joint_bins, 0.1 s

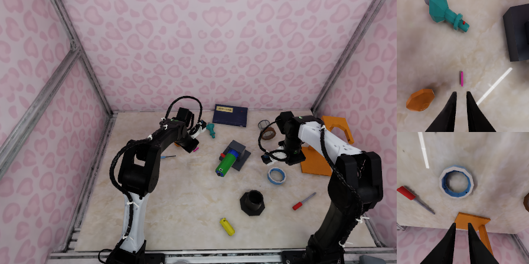R joints 8 107 86 -68 14 -91, 352 -298 105, 3 -24 -97, 99 16 -1, 22. L joints -19 126 98 -39 11 26, 471 108 54, 28 -30 -91, -74 -68 0, 19. Camera -108 85 871, 63 -1 -78, -1 -100 0

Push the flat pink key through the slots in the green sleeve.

128 128 128 128 128 128 56 128 131 127 131 128 128 52
